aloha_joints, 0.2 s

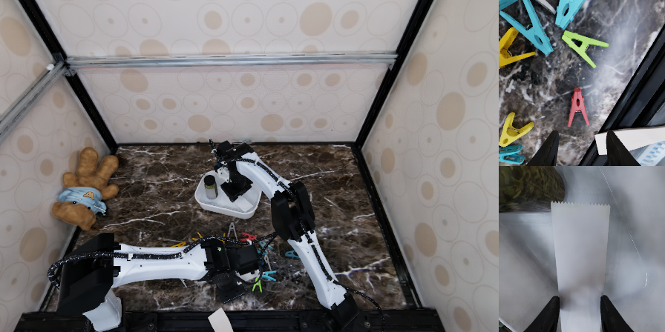R joints 35 144 134 -75 -2 -8, 415 -14 67, 5 8 -99, 68 -73 -3, 41. L joints -73 101 66 -49 2 -5, 92 -10 63, 0 -11 -99, -93 -37 4, 44. Camera -123 -63 883, 64 0 -77, -1 -100 0
[-1.282, 1.756, 1.146, -0.859, 0.028, -0.086, 0.48, 0.603, 2.507, 2.342, -1.310, -0.032, -0.147, 0.44]

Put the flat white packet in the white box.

[-1.282, 1.755, 1.158, -0.851, -0.013, -0.097, 0.47, 0.598, 2.499, 2.267, -1.201, -0.010, -0.129, 0.40]
